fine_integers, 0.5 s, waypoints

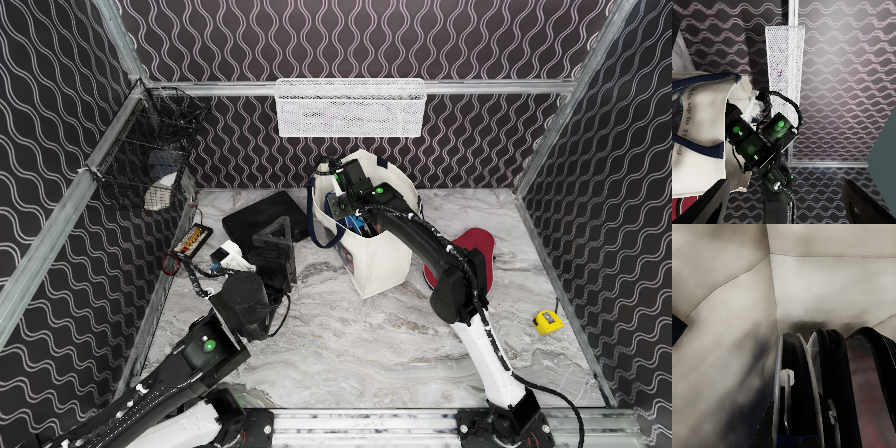R 527 59 177, 65 30 -70, 43 -91 0, 11. L 263 160 366, 98 -21 -1, 1 -1 100, 83. Camera -137 62 892, 63 0 -77, 0 -100 0
52680,5910,17735,-26838,-5997,-11310,1124,26339,15961,36590,13120,10561,10560,8256

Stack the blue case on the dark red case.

49385,5417,31927,-25061,-6051,-14401,690,26342,15962,36567,13122,10585,10571,8182
